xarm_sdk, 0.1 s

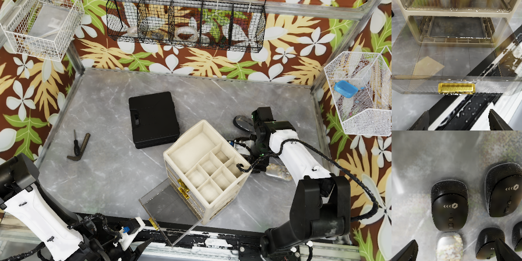R 299 -247 87, 13 0 -99, 99 -10 13, 79. L 15 106 68, 59 -61 -53, -70 -71 4, 66. Camera -91 -46 887, 52 2 -86, 9 -100 3
right.set_servo_cartesian([299.0, -247.2, 86.9, 172.3, -0.7, 84.4])
right.set_gripper_position(708)
left.set_servo_cartesian([15.0, 105.9, 68.3, 176.0, -57.8, -41.0])
left.set_gripper_position(585)

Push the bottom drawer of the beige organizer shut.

right.set_servo_cartesian([298.7, -247.3, 100.4, 171.7, -1.3, 84.3])
right.set_gripper_position(717)
left.set_servo_cartesian([19.0, 108.1, 69.0, 180.5, -59.5, -45.5])
left.set_gripper_position(591)
